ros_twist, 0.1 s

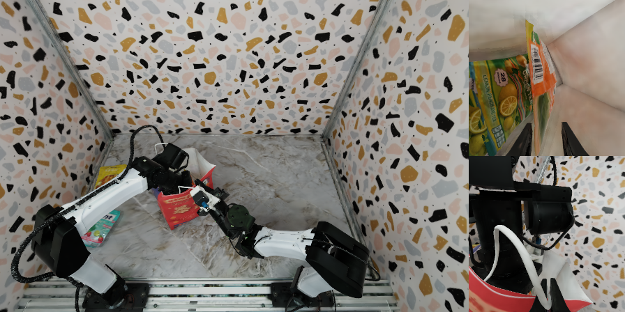R 263 32 287, 76 62 19, 51 -75 42, 5. L 318 92 163, 32 -27 -91, 13 -94 32, 30. Camera -126 -71 888, 64 -1 -77, -1 -100 1

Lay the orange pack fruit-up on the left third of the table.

right_twist: {linear: {x: 0.006, y: -0.002, z: 0.000}, angular: {x: 0.00, y: 0.00, z: 0.00}}
right_gripper: {position: 0.002}
left_twist: {linear: {x: 0.000, y: 0.000, z: 0.000}, angular: {x: 0.02, y: 0.00, z: 0.03}}
left_gripper: {position: 0.030}
